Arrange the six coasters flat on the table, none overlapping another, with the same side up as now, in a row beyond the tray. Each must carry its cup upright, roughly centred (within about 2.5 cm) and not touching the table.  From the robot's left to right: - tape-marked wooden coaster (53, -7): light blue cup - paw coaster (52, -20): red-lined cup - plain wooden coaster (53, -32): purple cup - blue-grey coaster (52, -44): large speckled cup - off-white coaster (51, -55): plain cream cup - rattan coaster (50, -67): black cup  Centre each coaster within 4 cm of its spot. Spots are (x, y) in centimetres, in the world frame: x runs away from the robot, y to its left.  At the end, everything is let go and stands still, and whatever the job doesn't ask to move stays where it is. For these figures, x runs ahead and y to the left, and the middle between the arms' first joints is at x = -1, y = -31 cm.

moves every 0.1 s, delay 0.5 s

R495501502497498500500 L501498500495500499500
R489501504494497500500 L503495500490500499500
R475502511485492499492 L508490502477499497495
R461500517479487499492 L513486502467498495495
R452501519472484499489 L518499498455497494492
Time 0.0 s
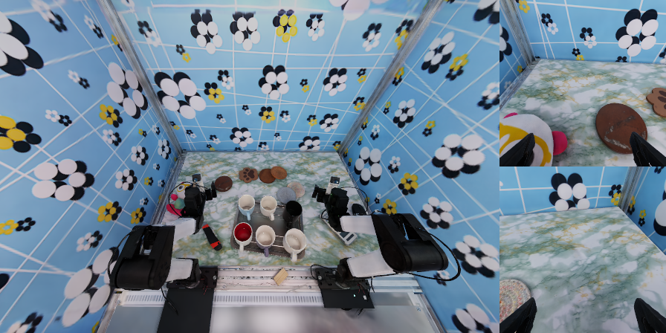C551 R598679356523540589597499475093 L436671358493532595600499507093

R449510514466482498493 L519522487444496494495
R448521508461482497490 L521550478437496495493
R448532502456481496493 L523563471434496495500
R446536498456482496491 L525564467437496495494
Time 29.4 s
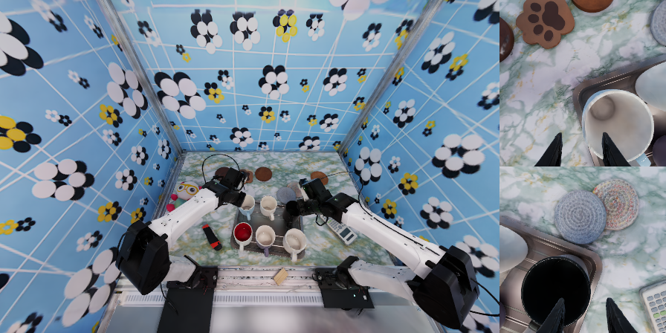C551 R557671326492590543598500519038 L482671337521590539589499454039

R495524509 L505528511
R493519509 L505524511
R493511508 L505516510
R494508506 L504511509
R495505503 L503508506
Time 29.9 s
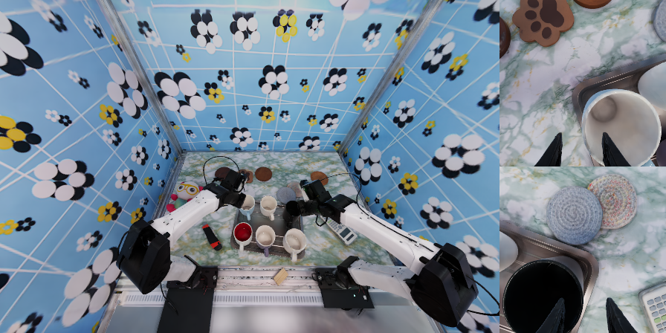C551 R560678327494590543598499517038 L482676337521590539589499454039

R496505501 L502508504
R497506499498499501462 L501508503499500500462
R497506498498499501462 L500508502499499500462
R497506498498499501486 L500508502498500500485
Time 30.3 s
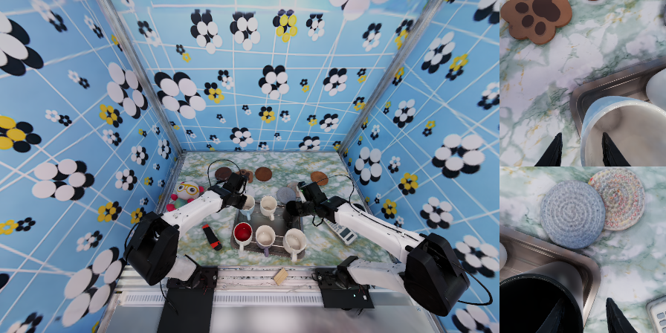C551 R559682330493590544598499518038 L483681339521590539589499454039

R499506498498499500494 L500509501498500501494
R499506498498499500494 L500509501498500501494
R499506498498499500494 L500509501498500501494
R499506498 L500509501
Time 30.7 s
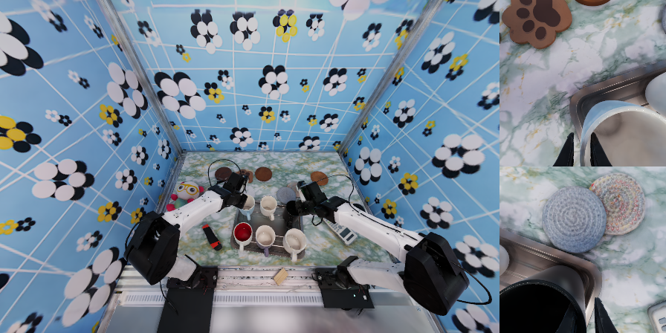C551 R558681330492589545598500518008 L484681339522589540589499454008

R499506498 L500509501
R499498498 L500500501
R499490498 L500492501
R499477498 L500480501
R499464498 L500467501
R499457500 L501459503
R498453503 L502456504
R498460504504500502494 L502463504503499497494
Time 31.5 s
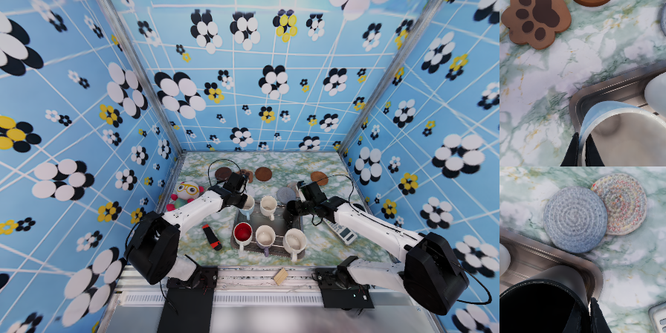C551 R558681330492589545598500519008 L484681339522589540589499453008

R498467503504500502494 L502470503503499497494
R498474503504500502494 L502475503504499497494
R497477504505500503494 L503475504505499496494
R496477506506500503494 L504474507506499496494
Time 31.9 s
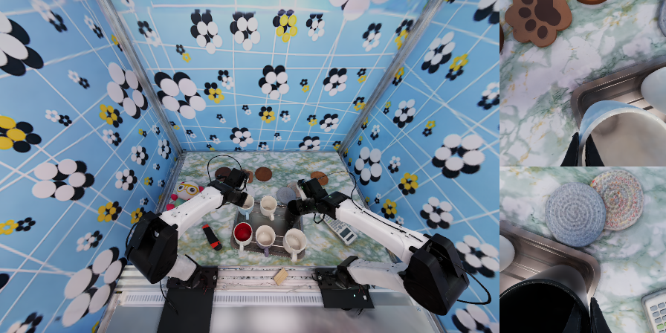C551 R558675329494592540598499519007 L484675339519591536588500453007

R496476508507500504494 L505474508506499495494
R496476508507500504494 L505474509507499495494
R495476508507500504494 L505474509507499495494
R495478508506500504494 L505477508506499495494
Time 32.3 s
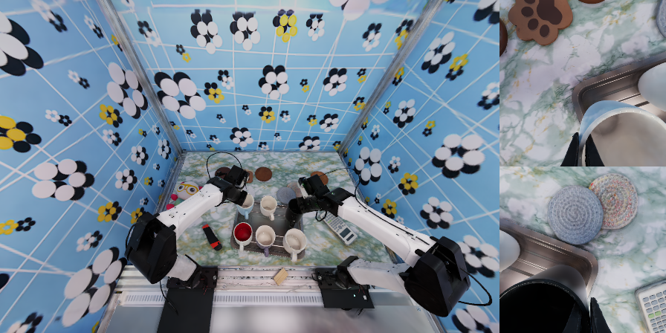C551 R559673328495593538598498519007 L483674338518593534588500453007

R496486506504500502494 L504484505504499497494
R498495502 L502494502
hold
R500502499 L499503499
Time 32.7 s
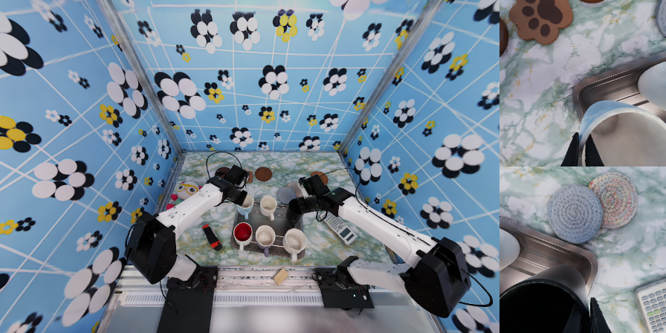C551 R559671328494592539598499519007 L483671338519592535588500453007

L500503500
L500503500
L500503500
L500503500
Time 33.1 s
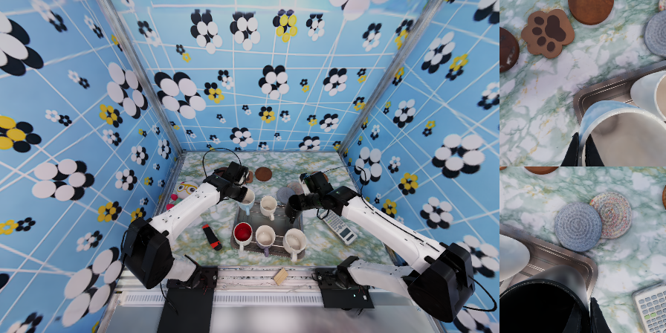C551 R558667330492590543598500519007 L484666340521589539589499454007

L500503500
L500503500
L500502500
L500502500
L500502500
L500502500
L500502500
L500502500
L500502500
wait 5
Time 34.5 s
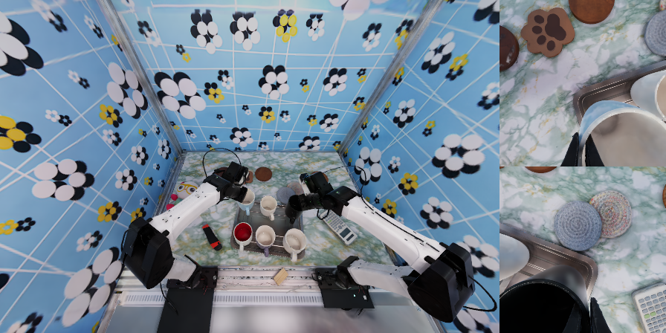C551 R558667330492590543598500519007 L484667340521590539589499454007

R506500506500501500494 L496500506
R512500512500502501494 L492500512500498500494
R527500528501505501494 L480499529500496500494
R537498542501506501494 L471496544501494499494
R544495554503506502494 L464493556502492499494
R546493560504504502494 L462492559503492499494
R546493560504503503494 L463493560502494499494
R545493560503502503494 L463494559501494499494
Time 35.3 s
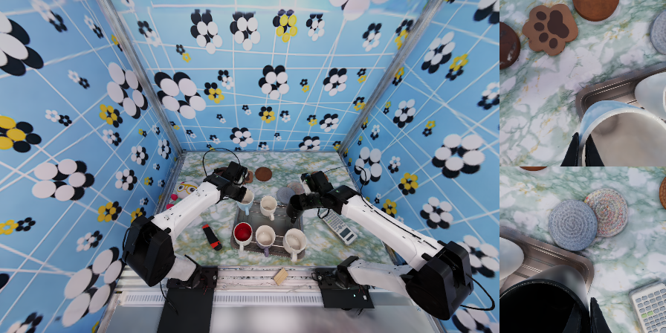C551 R563669332495591541599499515007 L481669342519591538590500457007

R545494559503502503494 L462495558501494499494
R545495558503502503494 L461495556500494499494
R545496556502502503494 L463497553499495499494
R545498554501502503494 L464498552499495499494
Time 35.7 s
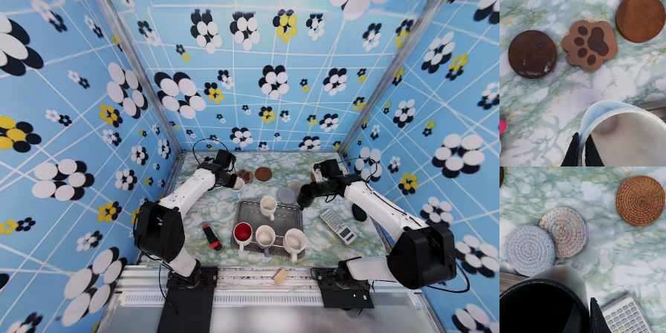C551 R582669350502591541600497501007 L467668362513590541595500470007

R539502546500502503494 L470502542499496499494
R532506537499502503494 L476506532498496499494
R518511522498501504494 L487511517497498499494
R508515513498500504494 L494514509497499499494
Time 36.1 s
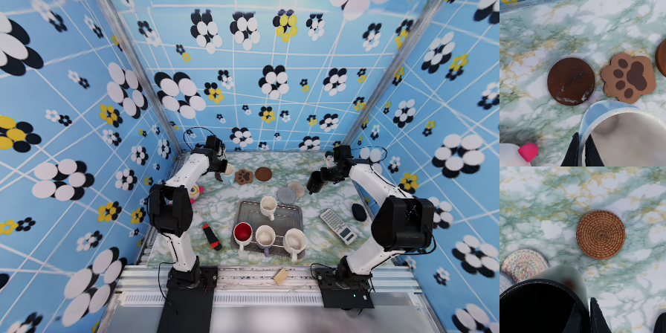C551 R600669370506590543600497492007 L454667384509589544598500480007

R499518505498499504494 L499517503
R496520504499498504494 L501518503
R495518504501498504494 L501516503
R495517504502498503494 L501516503
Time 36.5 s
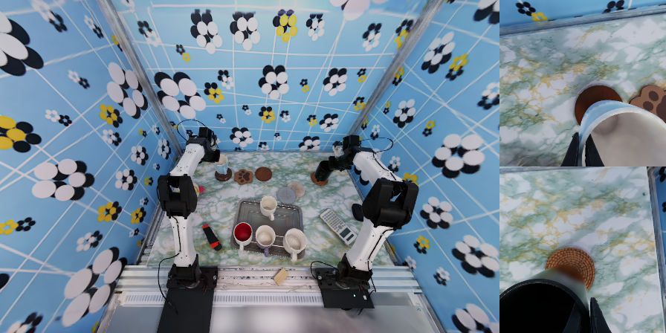C551 R615670386509589544599497486007 L444669398505589545599501487007

R495516502501498503494 L501515502
R495514502501498503494 L501512503
R495510502501498503494 L501508503
R495508501500498503494 L501505503
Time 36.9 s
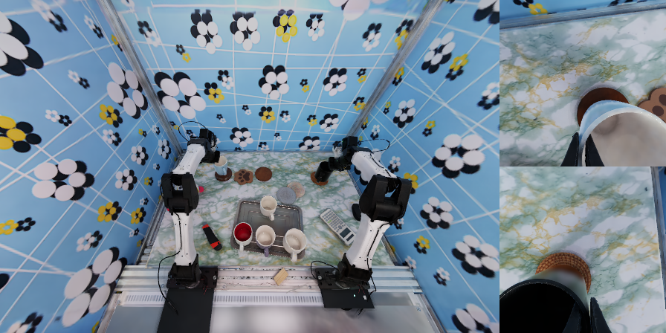C551 R616676387509590542599497485007 L444674399505590543599500487007

R495507501500498503494 L501504502
R495506500500498503494 L501504501
R495505500500498503494 L501504501
R495505500500498503494 L501504500
